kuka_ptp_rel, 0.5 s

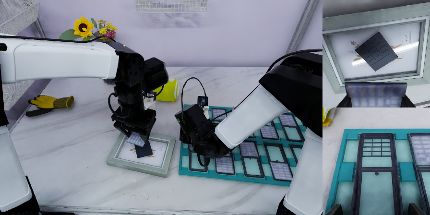R joints 45 101 33 21 38 34, 324 -126 22, 80 -6 -59, -8 -100 -1, 69. L joints -46 103 80 -67 0 -27, 223 64 99, -1 -1 -100, -34 -94 1, 51. Camera -148 -32 558, 73 5 -68, 5 -100 -2

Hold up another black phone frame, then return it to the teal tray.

R: PTP_REL {A1 -0.09, A2 -0.10, A3 0.07, A4 -0.28, A5 -0.31, A6 -0.07}
R: GRIP(47.3)
L: PTP_REL {A1 -5.12, A2 4.73, A3 9.10, A4 -4.98, A5 -0.85, A6 0.95}
L: GRIP(47.4)
